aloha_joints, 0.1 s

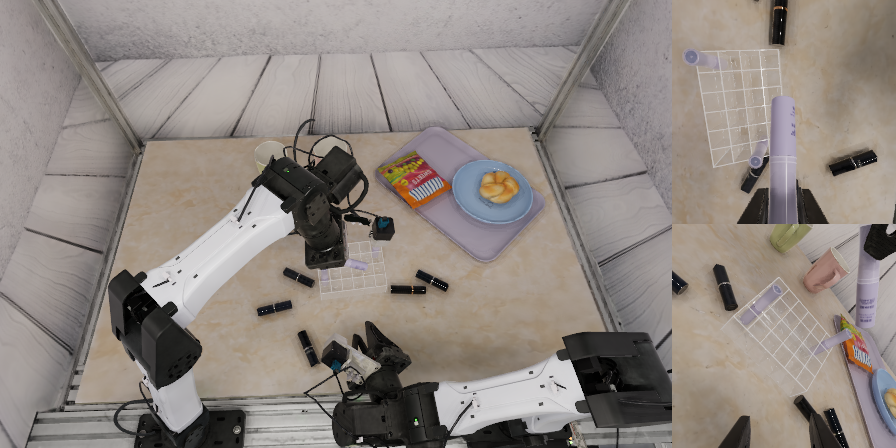R joints 94 84 38 -17 67 17, 140 -27 126, 91 22 -35, 41 -64 65, 34. L joints -44 106 107 -79 10 44, 259 18 208, 3 -27 -96, -100 -2 -2, 16. Camera -83 26 873, 53 -1 -85, -3 -100 -1
[-0.768, 1.851, 1.860, -1.371, 0.181, 0.764, 0.17, 1.633, 1.474, 0.668, -0.296, 1.169, 0.303, 0.36]

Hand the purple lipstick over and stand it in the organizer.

[-0.804, 1.939, 1.975, -1.424, -0.005, 0.953, 0.00, 1.658, 1.585, 0.789, -0.483, 1.099, 0.590, 0.37]
